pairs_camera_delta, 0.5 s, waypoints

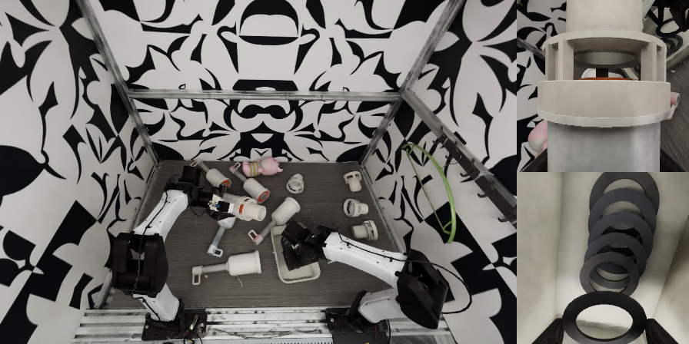R 143 333 824, -10 55 83, 95 -19 25, 63. L -91 122 812, 87 23 44, -23 97 -6, 71. Camera 900, 4 -65 -76

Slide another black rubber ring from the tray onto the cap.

R: position x=-46 y=-133 z=-109 rotation rx=+22.6 ry=-26.4 rz=-7.9 grip=-7 | L: position x=+0 y=+0 z=+0 rotation rx=-0.1 ry=+0.0 rz=+0.0 grip=-14
